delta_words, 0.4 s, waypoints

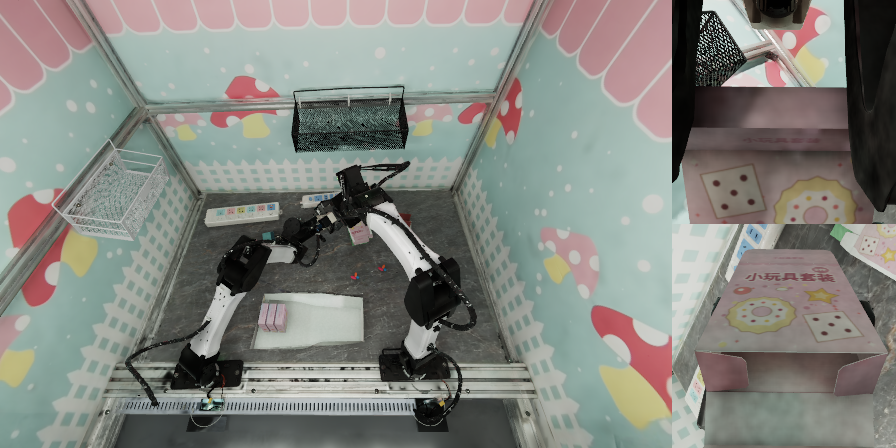R -3 684 567, -30 78 55, 54 61 -57, 36. L 9 729 621, 85 -36 39, 53 62 -58, 65. Camera 922, -2 80 60, 100 2 0

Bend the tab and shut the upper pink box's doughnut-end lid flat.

R right 23 up 12 away 10 tipaway 2 cw 3 tipright 3 close 1 L up 1 near 1 tipaway 0 close 5
